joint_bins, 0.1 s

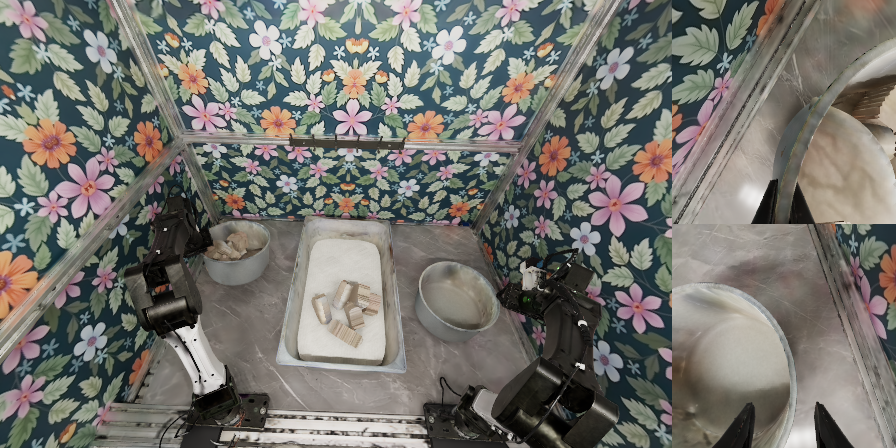R joints -39 71 58 -48 -21 -15, 269 -448 182, 56 -1 -83, -26 -95 -17, 39. L joints 26 111 95 -50 0 -6, 422 503 146, 35 18 -92, 50 -86 2, 8. Camera -118 34 865, 69 2 -72, 4 -100 1

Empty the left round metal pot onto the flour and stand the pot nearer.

128 128 128 128 128 128 109 128 124 134 128 136 128 0
